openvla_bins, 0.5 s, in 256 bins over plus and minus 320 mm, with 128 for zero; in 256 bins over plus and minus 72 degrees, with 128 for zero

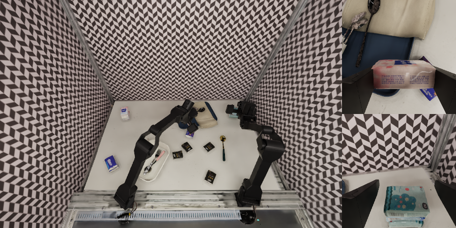R 483 -55 1007, 17 -50 85, 98 14 -12, 79. L 127 53 966, 39 23 89, 49 77 -41, 65. Camera 878, -1 -63 -78

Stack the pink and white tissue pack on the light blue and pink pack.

128 128 128 128 128 128 236 91 102 155 147 123 93 184
